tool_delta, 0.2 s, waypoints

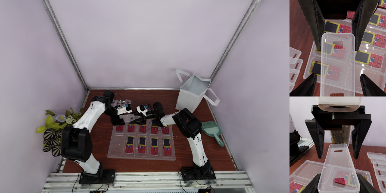R -64 752 446, -98 1 -22, -22 2 98, 55. L -125 741 431, 51 86 8, 21 -3 -98, 74. Camera 903, 2 76 65, 100 -3 0

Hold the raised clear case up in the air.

R500500458499500500459 L510499487501501500501
